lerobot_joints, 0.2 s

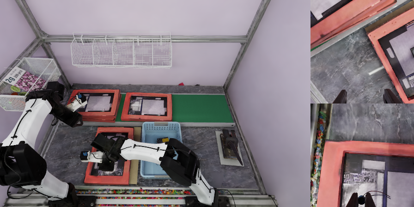R joints 68 122 93 -33 -14 -22, 157 191 74, -4 53 -85, 100 5 -1, 7. L joints 8 92 87 -73 8 36, 330 323 185, 21 -13 -97, -50 -87 1, 47. Camera -108 -61 873, 63 0 -78, 0 -100 1
{"right_j1.pos": 68.0, "right_j2.pos": 121.5, "right_j3.pos": 93.2, "right_j4.pos": -33.0, "right_j5.pos": -14.2, "right_j6.pos": -21.7, "right_grip.pos": 8, "left_j1.pos": 7.6, "left_j2.pos": 91.6, "left_j3.pos": 86.6, "left_j4.pos": -73.1, "left_j5.pos": 8.2, "left_j6.pos": 36.2, "left_grip.pos": 50}

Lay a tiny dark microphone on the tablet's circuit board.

{"right_j1.pos": 68.6, "right_j2.pos": 124.6, "right_j3.pos": 90.8, "right_j4.pos": -28.3, "right_j5.pos": -12.1, "right_j6.pos": -20.9, "right_grip.pos": 3, "left_j1.pos": 7.6, "left_j2.pos": 91.6, "left_j3.pos": 86.6, "left_j4.pos": -73.1, "left_j5.pos": 8.2, "left_j6.pos": 36.2, "left_grip.pos": 51}
